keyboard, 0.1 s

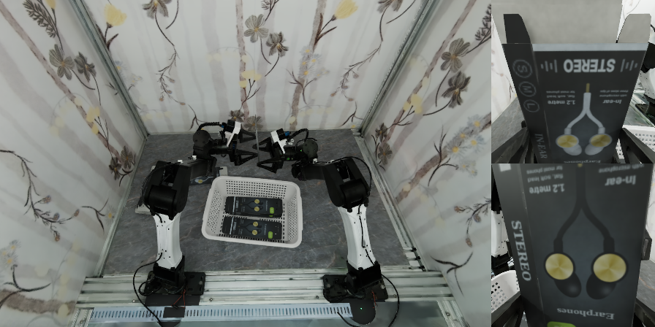R 37 679 567, -99 -10 -13, -14 11 98, 94. L 20 625 568, 100 -8 -4, -4 -3 -100, 89. Camera 883, -1 79 61, 100 2 0

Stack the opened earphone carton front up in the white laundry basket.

L> x2
